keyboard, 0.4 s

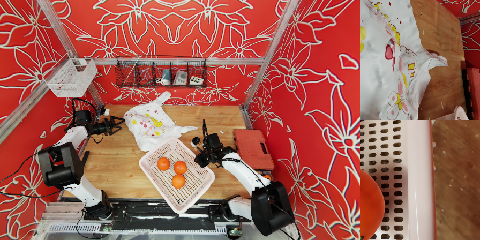R 90 778 377, -48 83 27, 75 22 63, 14. L -345 683 552, 77 37 52, 50 -86 -13, 92. Camera 871, 0 76 65, 100 0 0

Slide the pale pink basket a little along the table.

R> d5 s19 e9 x4 L> x1
